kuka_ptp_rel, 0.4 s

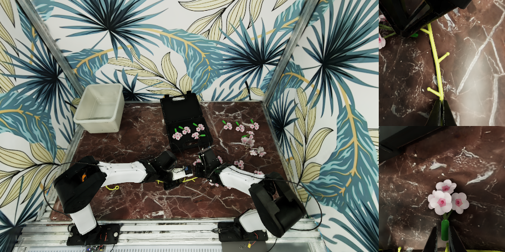R joints 30 82 32 -8 -1 34, 270 -141 23, 44 28 -85, 2 -95 -31, 15. L joints -52 105 54 -9 17 26, 214 -45 14, 6 -55 -83, -99 -14 2, 4. Camera -99 -74 880, 60 -2 -80, -2 -100 1

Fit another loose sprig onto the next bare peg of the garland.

R: PTP_REL {A1 -0.95, A2 1.17, A3 1.28, A4 -0.15, A5 -0.51, A6 -0.82}
R: GRIP(15.3)
L: PTP_REL {A1 0.26, A2 0.00, A3 -0.21, A4 0.49, A5 0.31, A6 0.14}
L: GRIP(0.0)
